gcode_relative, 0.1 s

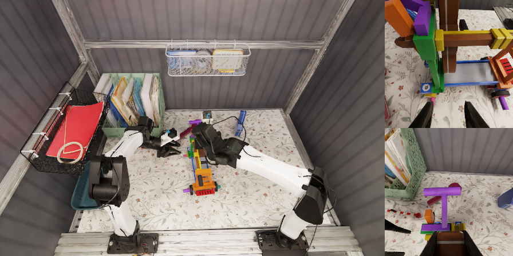R 368 8 270, 85 12 -52, 11 -99 -5, 25. L 358 127 161, 5 -86 -51, -100 -5 0, 37. Camera -107 67 894, 63 -1 -78, -2 -100 0

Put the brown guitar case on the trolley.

T1 G91 G1 X-0.8 Y1.6 Z-2.2 A-0.1 B0.1 C0.1 S0.0
T2 G91 G1 X0.0 Y0.0 Z0.0 A0.0 B0.0 C0.0 S36.8
